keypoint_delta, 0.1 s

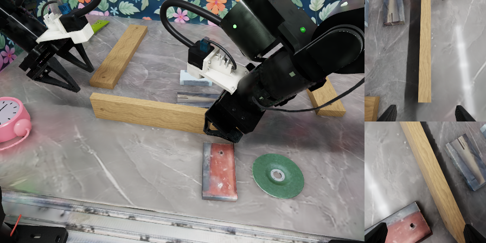R 78 315 316, -36 85 38, 56 -13 82, 79. L -199 305 409, 65 75 -10, -18 2 -98, 63. Camera 419, 2 73 69, 100 -2 0

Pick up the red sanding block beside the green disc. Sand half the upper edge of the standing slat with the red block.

R497503459502485578566480520 L500511501501499504499500495
